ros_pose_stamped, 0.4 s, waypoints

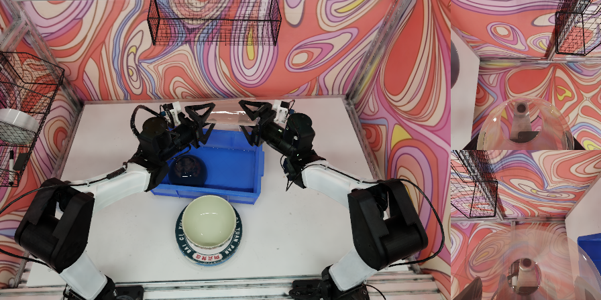R 438 -83 263, 70 71 -1, -2 1 -100, 77. L 434 6 267, 67 -74 1, 0 2 100, 64. Camera -80 -19 848, 56 -2 -83, -3 -100 0
right_pose: {position: {x: 0.4376, y: -0.0827, z: 0.2633}, orientation: {x: -0.654, y: 0.276, z: -0.263, w: 0.654}}
right_gripper: {position: 0.0768}
left_pose: {position: {x: 0.4337, y: 0.0056, z: 0.2668}, orientation: {x: 0.653, y: 0.259, z: 0.250, w: 0.667}}
left_gripper: {position: 0.0639}

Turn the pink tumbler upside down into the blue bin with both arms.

right_pose: {position: {x: 0.4363, y: -0.0782, z: 0.2548}, orientation: {x: -0.569, y: 0.300, z: -0.226, w: 0.732}}
right_gripper: {position: 0.0899}
left_pose: {position: {x: 0.4312, y: 0.0091, z: 0.2774}, orientation: {x: 0.729, y: 0.226, z: 0.282, w: 0.581}}
left_gripper: {position: 0.0227}
